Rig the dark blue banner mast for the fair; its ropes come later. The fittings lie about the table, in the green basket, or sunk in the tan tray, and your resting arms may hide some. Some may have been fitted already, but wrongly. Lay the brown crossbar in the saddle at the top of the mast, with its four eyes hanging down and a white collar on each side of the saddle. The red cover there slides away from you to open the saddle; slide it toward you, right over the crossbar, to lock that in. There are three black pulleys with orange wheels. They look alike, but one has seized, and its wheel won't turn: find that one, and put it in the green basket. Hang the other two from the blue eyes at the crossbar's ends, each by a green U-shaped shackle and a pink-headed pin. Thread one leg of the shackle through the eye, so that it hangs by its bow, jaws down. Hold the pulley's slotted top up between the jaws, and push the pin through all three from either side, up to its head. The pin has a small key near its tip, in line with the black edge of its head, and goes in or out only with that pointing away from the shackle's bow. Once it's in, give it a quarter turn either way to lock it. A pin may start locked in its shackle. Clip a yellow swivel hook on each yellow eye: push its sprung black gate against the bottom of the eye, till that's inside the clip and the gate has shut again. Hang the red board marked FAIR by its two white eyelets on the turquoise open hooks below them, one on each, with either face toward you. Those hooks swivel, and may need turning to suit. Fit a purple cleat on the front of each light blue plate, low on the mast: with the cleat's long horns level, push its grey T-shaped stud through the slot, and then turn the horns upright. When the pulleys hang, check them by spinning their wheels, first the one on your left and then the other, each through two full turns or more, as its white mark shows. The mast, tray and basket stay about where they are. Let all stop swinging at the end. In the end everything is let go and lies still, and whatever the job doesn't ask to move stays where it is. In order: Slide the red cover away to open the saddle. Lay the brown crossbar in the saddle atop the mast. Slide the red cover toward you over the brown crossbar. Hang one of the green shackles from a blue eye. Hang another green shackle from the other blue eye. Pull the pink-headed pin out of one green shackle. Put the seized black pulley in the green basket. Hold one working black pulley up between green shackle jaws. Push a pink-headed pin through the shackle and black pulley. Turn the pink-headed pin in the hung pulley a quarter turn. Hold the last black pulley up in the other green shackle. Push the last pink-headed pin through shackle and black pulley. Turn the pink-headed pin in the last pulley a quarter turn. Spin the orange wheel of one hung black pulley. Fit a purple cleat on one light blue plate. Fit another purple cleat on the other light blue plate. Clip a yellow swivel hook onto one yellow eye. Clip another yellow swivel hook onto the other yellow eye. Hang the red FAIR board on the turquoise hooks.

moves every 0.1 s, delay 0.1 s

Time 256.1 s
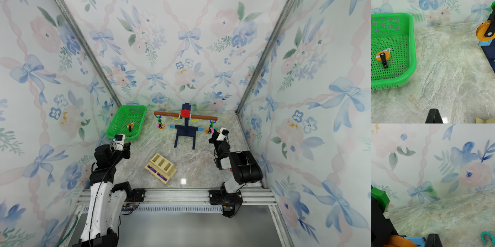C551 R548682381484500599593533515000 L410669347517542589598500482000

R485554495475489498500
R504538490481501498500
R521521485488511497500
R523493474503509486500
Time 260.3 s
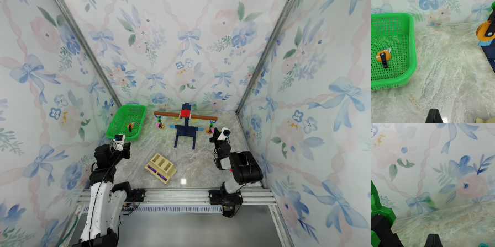C551 R550676380488491599594532514000 L409669347516542589598500482000

R479558500474487499500
R485562498472490499500
R517532503485511499500
R547501509500530499500
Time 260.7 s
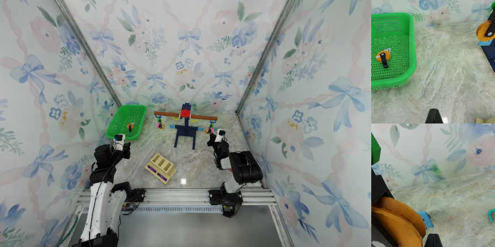C551 R545691379478514597593534516000 L409669347516542589598500482000

R553453507521534502500
R548417502537531505500
R515425500534510504500
R486446499525491502500
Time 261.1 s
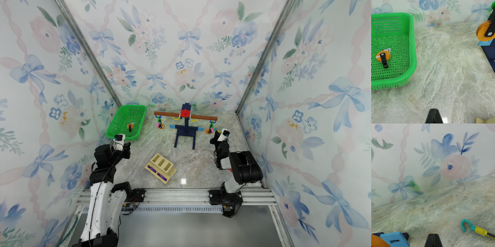C551 R557678381504494600594533498000 L409669347516542589598500482000

R472484501507482499500
R466513504494479498500
R469535504485481498500
R472547503479482498500
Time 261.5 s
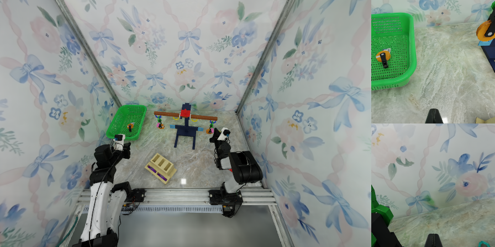C551 R549678381486494599593532515000 L409669347516542589598500482000

R479556500475486498500
R485562497472490498500
R517531503486511499500
R547499509501530498500
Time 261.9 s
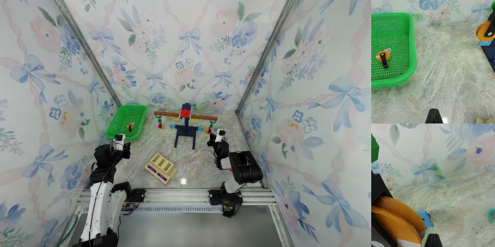C551 R545691379478514597593534516000 L409669347516542589598500482000

R553452507522534502500
R548418502537531505500
R515426500533510504500
R486448499524491502500
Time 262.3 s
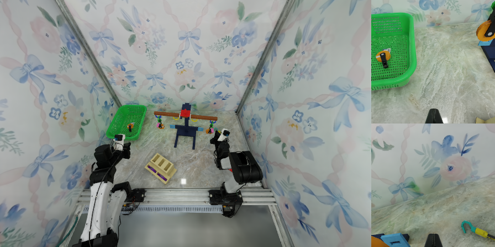C551 R557678381504494600594533498000 L409669347516542589598500482000

R471486501507482499500
R466513504494479498500
R469535504485481497500
R471548503479482497500
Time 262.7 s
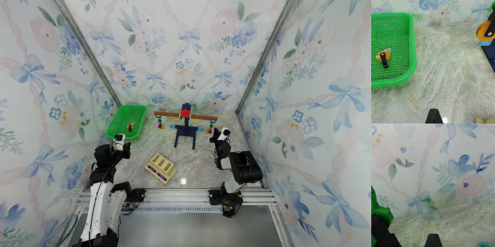C551 R550677381488492599594532514000 L409669347516542589598500482000

R478556500475486498500
R484562497472490498500
R504548491478502498500
R520531486485512497500
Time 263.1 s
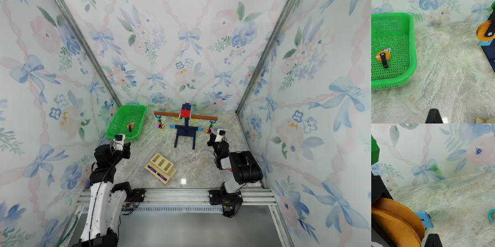C551 R545692379478515596593534516000 L409669347516542589598500482000

R522501473500510487500
R518476465513505477500
R508468470519498472500
R501469481520494471500
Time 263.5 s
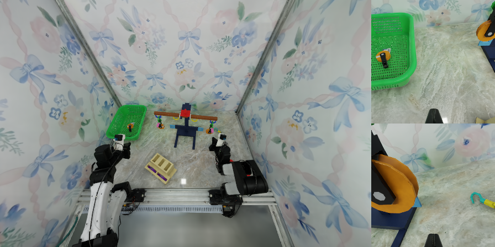C551 R550688368485511598598516513000 L409669347516542589598500482000

R498481493514494479500
R496488497509496487500
R496491499506497493500
R497494499504498496500
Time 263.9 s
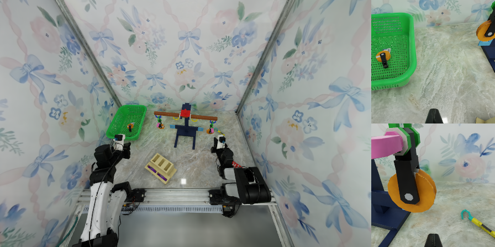C551 R550685368483506598599502517000 L409669347516542589598500482000

R498496499503499498500
R498496499503499498500
R499497500
hold
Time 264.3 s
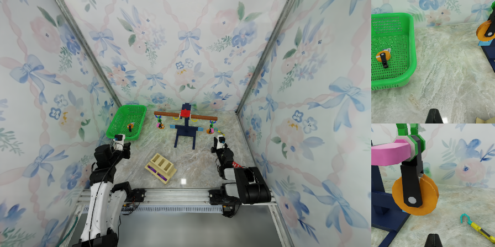C551 R550684367482504598598499518000 L409669347516542589598500482000

hold
hold
hold
hold
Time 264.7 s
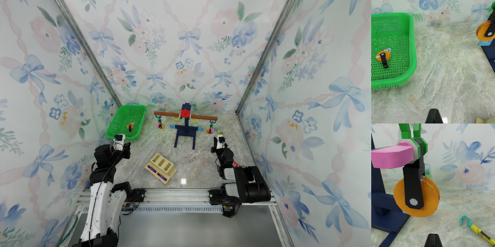C551 R550684367482505598598499518000 L409669347517543589598501481001

hold
R512490498489501497500 L506510490494509511514
R525478496479502494500 L511520480487518522507
R529467480474502494500 L515528472482528530509
R524481464466501495500 L517535466479533533500
R514514447457499497500 L518541462477538532512
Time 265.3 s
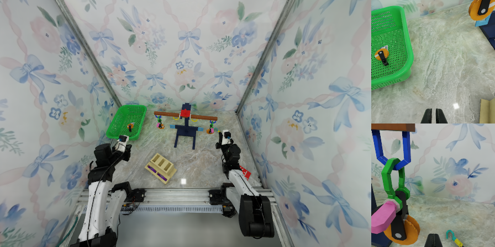C551 R558665365487509599599494514000 L412674342521560578589522459012

R509523433456499500500 L519543459477542531508
R503518435464498501500 L519540461478544529500
R497516442472498502500 L521537463479546527500
R493523461478497503500 L525533468481546525500
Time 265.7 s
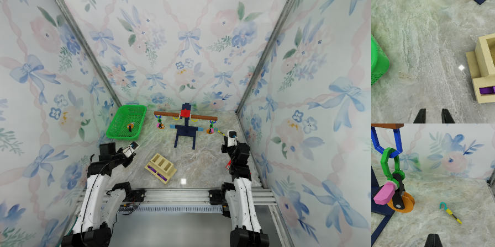C551 R561662352489528595599495513000 L417684334528578555561530427018

R493527478482497503500 L526530472482546524500
R497520487488499502500 L525527476484545524500
R498508492494500501500 L522525479485543525500
R499501495 L520524481487542525500
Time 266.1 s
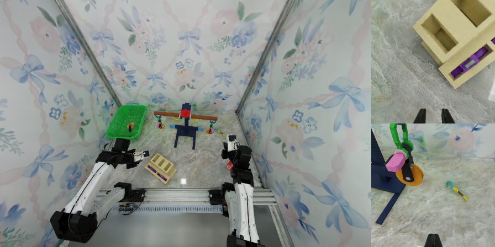C551 R559670347486541590599499516000 L428693329528592526512524404018

R499498496 L518523482488542525500
R500496497 L515522483490541524500
R500494498 L514519484491541523500
R500494499 L508515485493533519500
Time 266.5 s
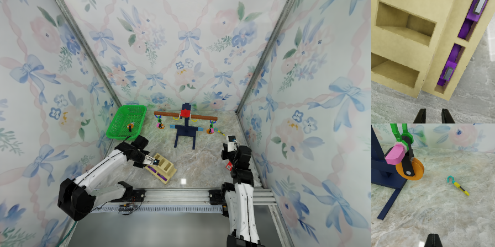C551 R559670346486543589599500516000 L438701326511599506460510409018

R500496500 L502511486494525516500
L495505488495515511500
L493502490496508508500
L492501489495504506500
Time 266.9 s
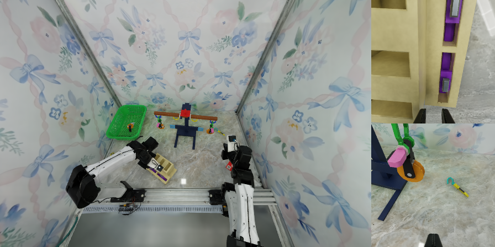C551 R559670346486542589599500516000 L440703326504600505446506416018

L492501488495503505500
L492501488495502504500
L492501487494502504500
L493501489495502504500
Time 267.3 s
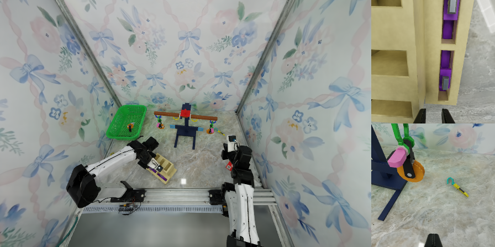C551 R559670346486542589599500516000 L439703325502600504445505417018

L495501491496501503500
L497500495
L499500498
hold
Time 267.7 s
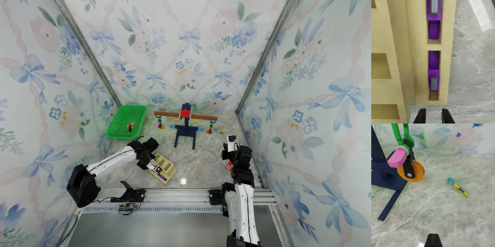C551 R559670346486542589599500516000 L438703323500600500444500417018

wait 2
L501512502
L501524502499499499500
L500532502
L500535501
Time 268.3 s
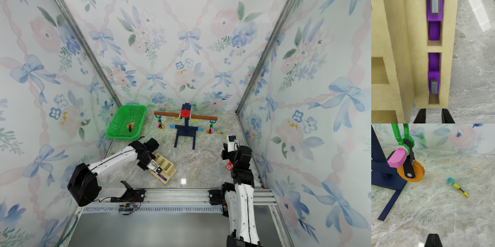C551 R559670346486542589599500516000 L437709322498600498444497417018

L502527503
L503521504502500497500
L503514503501500497500
L502510502
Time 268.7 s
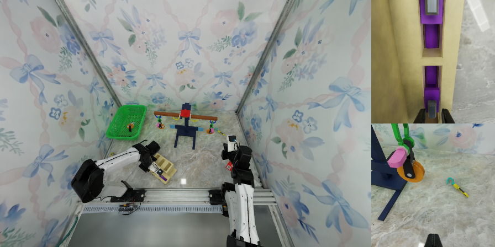C551 R559669346486542589599500516000 L438714323499600499443499418018

L501507500
L500506499
L499505498
L499505497
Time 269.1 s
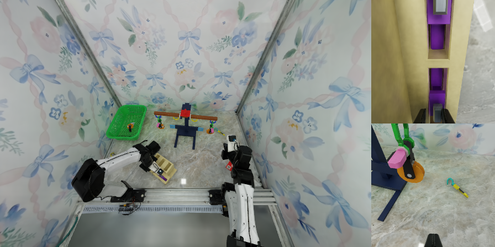C551 R559669346486542590599500516000 L438714324500600499444499417018

L499504497
L500503498
hold
L501500500500500500482
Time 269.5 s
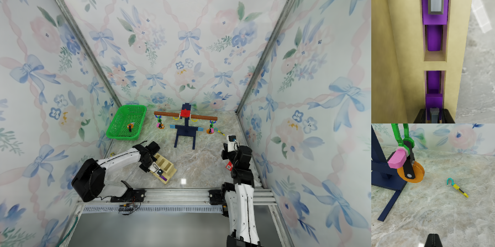C551 R559669346486542590599500516000 L438715323501600499444499417013

L500500499500500500482
L500500499500500500493
L500500499500499500493
L500500499500499500493
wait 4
R476505501503484503514 L499498498500500501493
R452509502505469506506 L499496497
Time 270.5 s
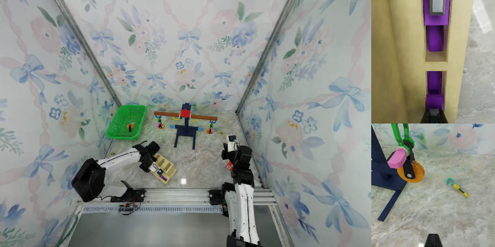C551 R557669347481540590598500520005 L438715323501600499444499417008

R432513502508456508508 L498492496499500501493
R421518500508449509500 L498488496
R417515498510447510513 L498484497
R418509497513446510509 L498480497
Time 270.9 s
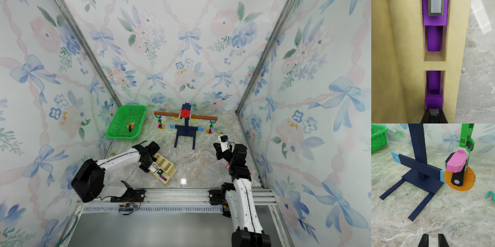C551 R536676349439534572578508562016 L438714323501600499444499417008

R419505495515446511516 L499478497
R422502493517447513512 L499478497
R425499491518448514508 L499475498
R429494489519449515500 L499472498
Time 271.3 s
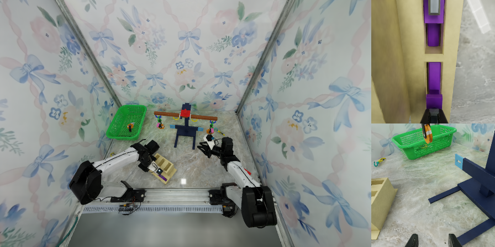C551 R514684351411525538542514590030 L438710323500600498444499417008

R445484491520459514500 L496465496499498499493
R460482491518468512500 L495459495499496496493
R480485488513480508500 L490455489499489487493
R491491488507487505500 L485453483500483479493
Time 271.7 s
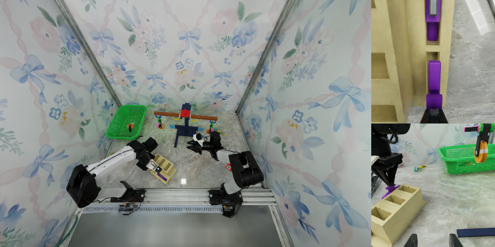C551 R499681352401511508508502600031 L437700322505600499448502415008

R497497488503492502500 L484454479502479472493
R499501490500495501500 L489455477504479468493
R499503492499496500500 L510467489505480465493
R499503492498497500500 L530477501506482462493
